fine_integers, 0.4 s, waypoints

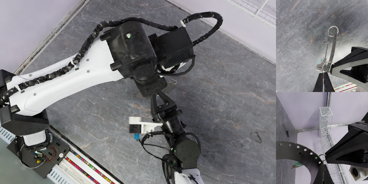R 332 64 197, 48 85 19, -1 -21 98, 2. L 339 90 223, 18 -5 -98, -47 -88 -4, 1. Camera 169 7 769, 22 16 -96, 58 -81 0
33231,6394,19674,5435,17344,21506,158,33903,9007,22301,30290,-7655,2937,129

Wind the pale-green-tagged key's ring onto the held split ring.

32967,6836,17359,5870,18237,21176,0,34424,8253,24586,29768,-7627,3910,0
